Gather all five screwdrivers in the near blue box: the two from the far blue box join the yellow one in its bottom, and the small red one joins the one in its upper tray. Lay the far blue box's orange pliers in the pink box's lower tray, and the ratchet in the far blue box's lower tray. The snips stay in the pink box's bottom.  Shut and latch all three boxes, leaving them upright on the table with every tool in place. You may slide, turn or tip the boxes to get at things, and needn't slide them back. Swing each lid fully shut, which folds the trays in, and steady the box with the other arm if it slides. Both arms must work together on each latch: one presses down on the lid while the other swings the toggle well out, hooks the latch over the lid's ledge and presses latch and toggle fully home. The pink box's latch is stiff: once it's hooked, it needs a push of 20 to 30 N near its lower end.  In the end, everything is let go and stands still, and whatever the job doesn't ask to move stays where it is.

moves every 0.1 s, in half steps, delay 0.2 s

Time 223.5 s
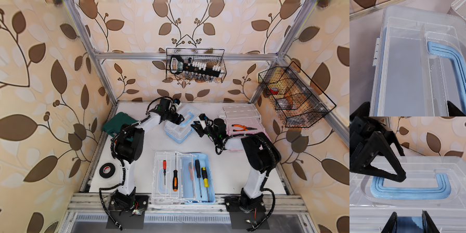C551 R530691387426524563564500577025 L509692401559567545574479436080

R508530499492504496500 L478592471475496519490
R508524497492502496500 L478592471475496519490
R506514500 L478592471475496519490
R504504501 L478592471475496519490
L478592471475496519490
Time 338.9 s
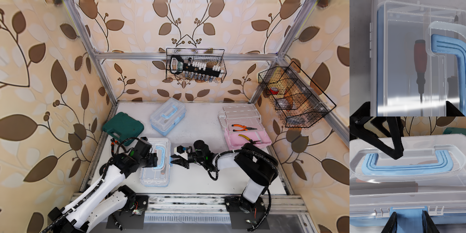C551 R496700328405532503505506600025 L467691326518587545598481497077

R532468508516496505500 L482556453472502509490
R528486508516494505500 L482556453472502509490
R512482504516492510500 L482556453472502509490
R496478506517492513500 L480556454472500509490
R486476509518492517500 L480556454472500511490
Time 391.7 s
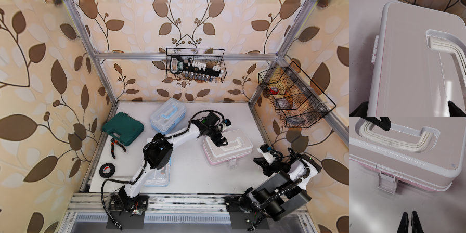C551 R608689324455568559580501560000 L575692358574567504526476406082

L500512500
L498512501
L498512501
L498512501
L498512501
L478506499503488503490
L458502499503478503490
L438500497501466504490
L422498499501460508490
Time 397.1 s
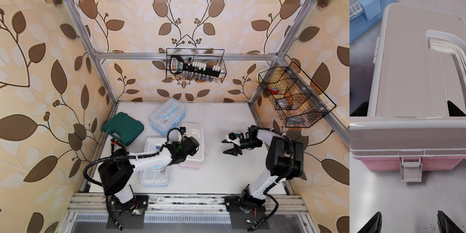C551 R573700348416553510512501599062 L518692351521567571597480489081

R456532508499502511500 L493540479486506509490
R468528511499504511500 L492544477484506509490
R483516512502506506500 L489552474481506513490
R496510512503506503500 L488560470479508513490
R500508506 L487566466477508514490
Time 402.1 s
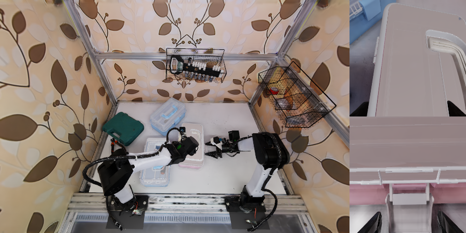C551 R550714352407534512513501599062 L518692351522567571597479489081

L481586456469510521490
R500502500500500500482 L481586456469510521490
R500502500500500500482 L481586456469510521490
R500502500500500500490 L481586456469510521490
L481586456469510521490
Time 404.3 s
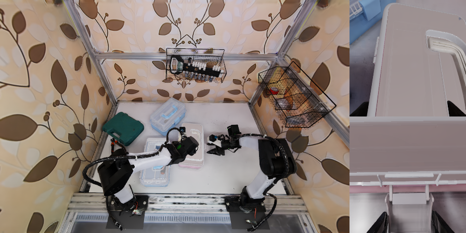C551 R553711352422562510513501599047 L518692351522567571597479489081

R511472501494500464500 L481586456469510521490
R510470499493500466500 L481586456469510521490
R508468499494500468500 L481586456469510521490
R506464498495502472500 L481586456469510521490
R504462499497502478500 L481586456469510521490
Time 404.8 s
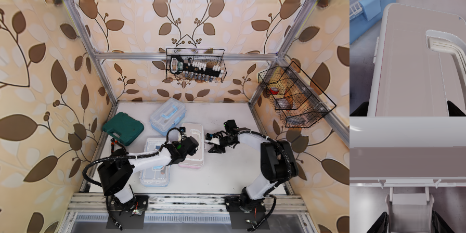C551 R554709352438578506512501599047 L518692351522567571597479489081

R500456500497502486500 L481586456469510521490
R497450503500502494500 L481586456469510521490
R495452504 L481586456469510521490
R495456504 L481586456469510521490
R492458503503502508500 L481586456469510521490
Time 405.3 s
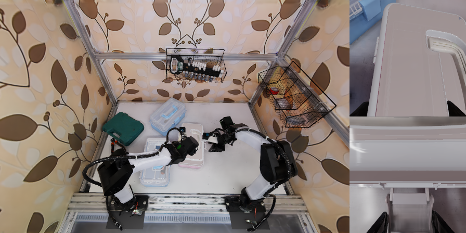C551 R554707352451587505512501599047 L518692351522567571597479489081

R492458503503502508500 L481586456469510521490
R492458503501502508521 L481586456469510521490
R493460504501502508521 L481586456469510521490
R494470502501502508513 L481586456469510521490
R498496494 L481586456469510521490
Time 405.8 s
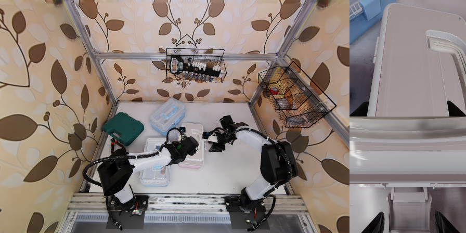C551 R554704353450587506512500599061 L518692351522567571597479489081

R501512491494500500500 L481586456469510521490
R503514495 L481586456469510521490
R503514497 L481586456469510521490
R501514497 L481586456469510521490
R526516496500500513500 L481586456469510521490
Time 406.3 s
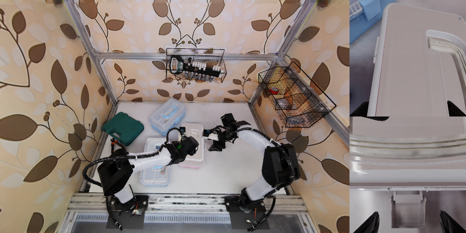C551 R553700353447585506512500599068 L518692351522567571597479489081

R548520493501500529500 L481586456469510521490
R561520493505498540500 L481586456469510521490
R549510496513494546500 L481586456469510521490
R517500501516488537500 L481586456469510521490
R499502503518488541495 L481586456469510521490
R488506502517488545495 L481586456469510521490
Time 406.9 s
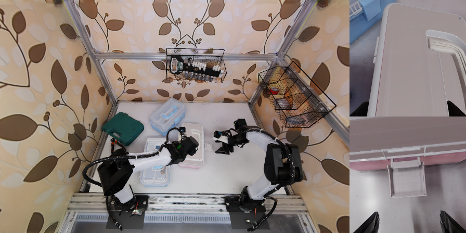C551 R565704351434575508519506598068 L518692351522567571597480489081

R492514501517492551493 L481586456469510521490
R497516503518494553495 L481586456469510521490
R493504504517494539500 L481586456469510521490
R485498507518494536472 L481586456469510521490
R483496506517494532472 L481586456469510521490
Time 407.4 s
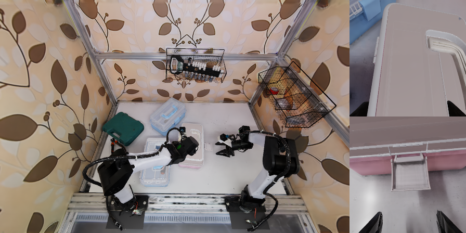C551 R565709350416554509515507599059 L518692351522567571597480489081

R484500503514496529486 L481586456469510521490
R484500501511498520492 L481586456469510521490
R482496502509498514492 L481586456469510521490
R480494504508498510500 L481586456469510521490
R483496506505500509500 L481586456469510521490
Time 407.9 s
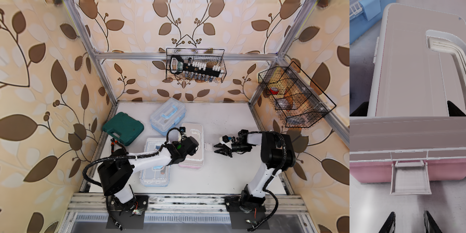C551 R563710351409539510513504599027 L518692351522567571597480489081

R485498501502500506500 L481586456469510521490
R489500499 L481586456469510521490
R492498501 L481586456469510521490
R494496500 L481586456469510521490
R493496498 L481586456469510521490
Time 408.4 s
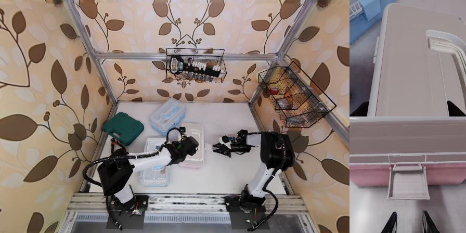C551 R562710351408536512513501599025 L518692351522567571597480489081

R492496496 L481586456469510521490
R493496498 L481586456469510521490
R497498497 L481586456469510521490
L481586456469510521490
L481586456469510521490
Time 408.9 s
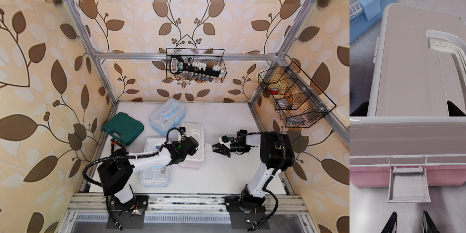C551 R561710351407536511513502599025 L518692351522567571597480489081

L481586456469510521490
R494512502 L481586456469510521490
R486528503 L481586456469510521490
R470526504 L481586456469510521490
R459520509 L481586456469510521490
R466498513 L481586456469510521490
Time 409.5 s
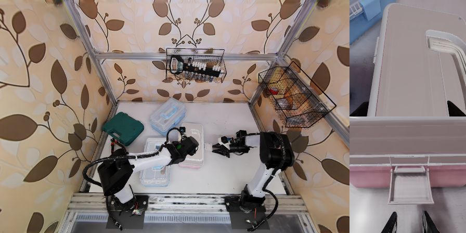C551 R559711351407535511512501599025 L518692351522567571597480489081

R479476520 L481586456469510521490
R492456521 L481586456469510521490
R497448516 L481586456469510521490
R497448511 L481586456469510521490
R497448509 L481586456469510521490
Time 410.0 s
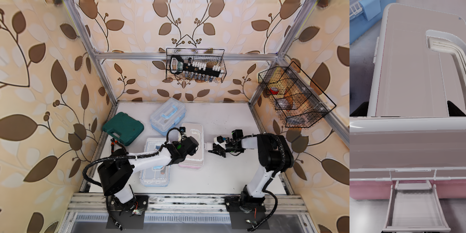C551 R554709351407534511512502599025 L518692351522567571597480489081

R493448511 L481586456469510521490
R489448510 L481586456469510521490
R484454509 L481586456469510521490
R482460510 L481586456469510521490
R481472513 L481586456469510521490
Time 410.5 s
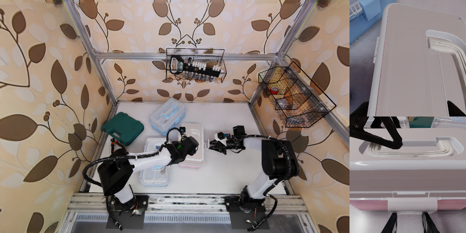C551 R552699351407534511512501599025 L518692351522567571597480489081

R480478517 L481586456469510521490
R479484520 L481586456469510521490
R478486524507504496500 L481586456469510521490
R487490523507504496500 L481586456469510521490
R494496521508504493500 L483586455469510521490
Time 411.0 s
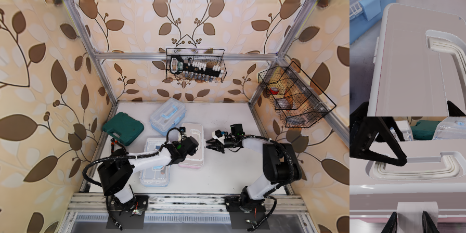C551 R547695351406533509511505599025 L518692351522567571597480489081

R505486515508504493500 L483586455469510521490
R515476514509502495500 L483586455469510521490
R509462514509502503500 L483586455469510521490
R501454516511502513500 L483586455469510521490
R488462515511502513500 L483586455469510521490
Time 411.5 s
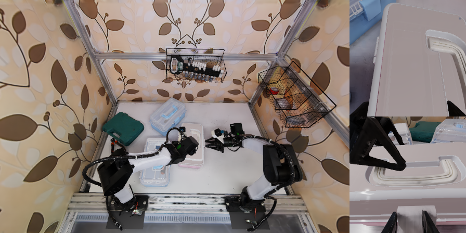C551 R547693351406533509511506599025 L518692352522567571597480489081

R480474515509502510500 L483586455471510520490
R486494515506502504500 L483586455469510521490
R490504514507502502500 L483586455469510521490
R498516513507504502500 L483586455469510521490
R499526511 L483586455469510521490
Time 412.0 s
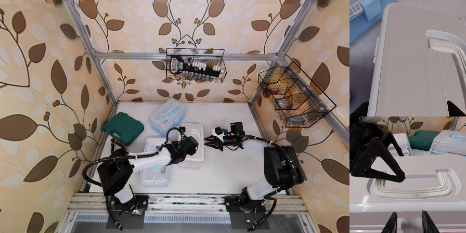C551 R545689352404527510512504599025 L518692352522567571597480489081

R502532512 L483586455469510521490
R503532514 L483586455469510521490
R504532513 L483586455469510521490
R506538511 L483586455469510521490
R508542510 L483586455469510521490
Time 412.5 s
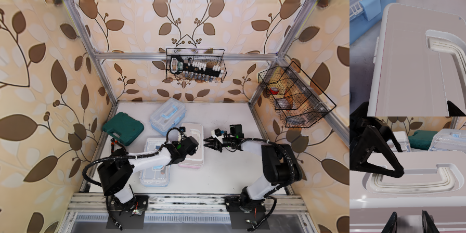C551 R545693352404526511512503599025 L518692352522567571597480489081

R508542510 L483586455469510521490
R510544511505502496500 L483586455469510521490
R509550510503504495500 L483586455469510521490
R509548510499506492500 L483586455469510521490
R509546510498508488500 L483586455469510521490
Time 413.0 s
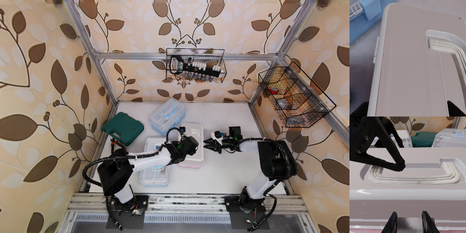C551 R544696352403522509509502600025 L518692352522567571597480489081

R510546511495510485500 L483586455469510521490
R510546511495510485500 L483586455469510521490
R510526511495510485500 L483586455469510521490
R510504511495510485500 L483586455469510521490
R510486511495510485500 L483586455469510521490
R513470513497510484500 L483586455471510520490
R532480515501508483500 L483586455469510521490
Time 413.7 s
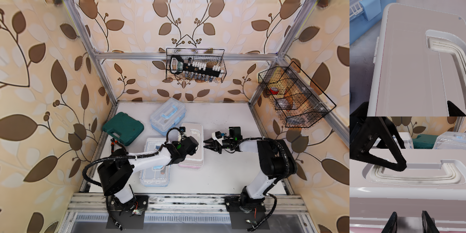C551 R545696351403521508509502600025 L518692352522567571597480489081

R551498513504506482500 L483586455469510521490
R556532509501506478500 L483586455469510521490
R546554499499504479500 L483586455469510521490
R530556496498500482500 L483586455469510521490
R519554500501500483500 L483586455469510521490
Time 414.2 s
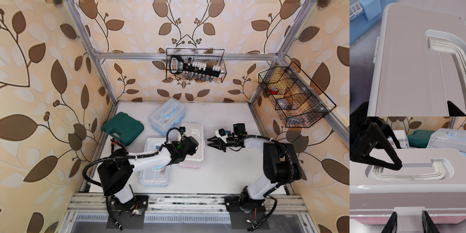C551 R551693352404527511512502599025 L518692352522567571597480489081

R511546507504500486500 L483586455469510521490
R508542510504500488500 L483586455470510518490
R508536510505502490500 L483586455470510518490
R506536511505502490500 L483586455469510521490
R505534509505502490500 L483586455469510521490
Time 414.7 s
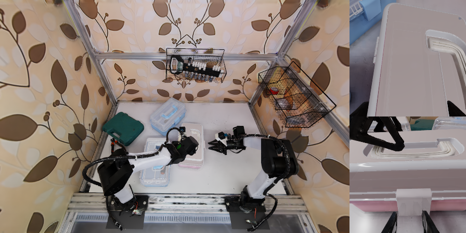C551 R552700351405531509511504599024 L518692352522567571597480489081

R504536511503502491500 L483586455469510521490
R503538509501502491500 L483586455469510521490
R501538510501502491500 L483586455470510518490
R501534508501502491500 L483586455471510520490
R503526508500502494500 L483586455469510521490
